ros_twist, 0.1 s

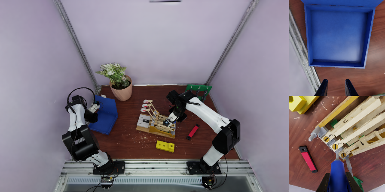R 265 -138 169, 4 -1 -100, 79 62 3, 23. L 276 437 142, 19 -6 -98, -29 -96 0, 24. Camera -123 67 884, 64 1 -77, 0 -100 -1

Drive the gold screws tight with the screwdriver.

right_twist: {linear: {x: 0.000, y: 0.001, z: -0.003}, angular: {x: 0.00, y: 0.00, z: 0.00}}
right_gripper: {position: 0.012}
left_twist: {linear: {x: 0.000, y: 0.000, z: 0.000}, angular: {x: 0.00, y: 0.00, z: 0.00}}
left_gripper: {position: 0.024}
